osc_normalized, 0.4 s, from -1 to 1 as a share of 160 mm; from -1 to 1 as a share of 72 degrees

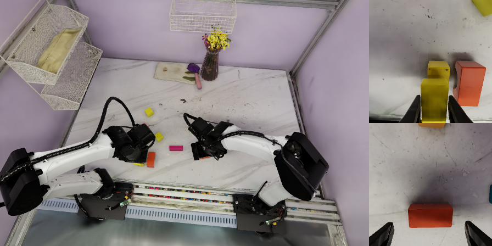R 191 -86 40, 17 4 -98, 30 -96 1, 87. L 136 196 58, 19 2 -98, 0 -100 -2, 27. Camera -129 -6 832, 50 3 -87, 9 -100 2

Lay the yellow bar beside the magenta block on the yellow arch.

[-0.016, -0.019, -0.063, -0.011, 0.010, -0.002, -0.88, -0.012, 0.012, -0.059, 0.003, 0.006, -0.004, 0.69]
